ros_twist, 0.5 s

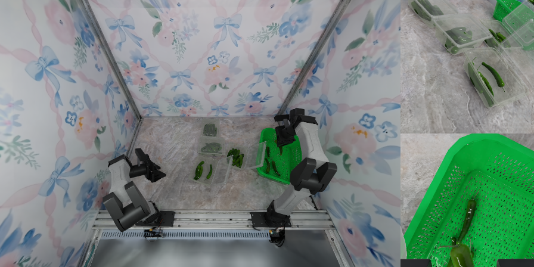R 352 -397 171, 33 1 -94, 10 -99 3, 15. L 204 281 128, 45 -79 -41, -70 -60 39, 74. Camera -126 59 886, 62 1 -78, 1 -100 -1

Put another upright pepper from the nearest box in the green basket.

right_twist: {linear: {x: 0.000, y: -0.071, z: -0.121}, angular: {x: 0.02, y: 0.11, z: 0.04}}
right_gripper: {position: 0.013}
left_twist: {linear: {x: 0.000, y: 0.000, z: 0.000}, angular: {x: 0.00, y: 0.00, z: 0.00}}
left_gripper: {position: 0.074}
